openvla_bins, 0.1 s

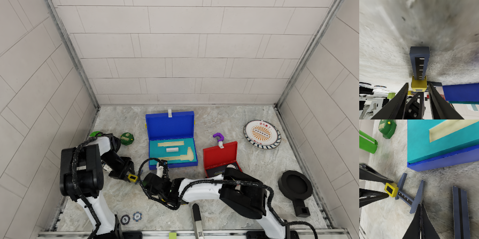R -124 296 885, -45 9 89, 87 27 41, 0. L -232 269 902, 38 70 60, 33 -71 62, 38. Camera 886, 1 -65 -76

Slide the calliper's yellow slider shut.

128 128 128 128 128 128 0 128 128 128 128 128 128 108
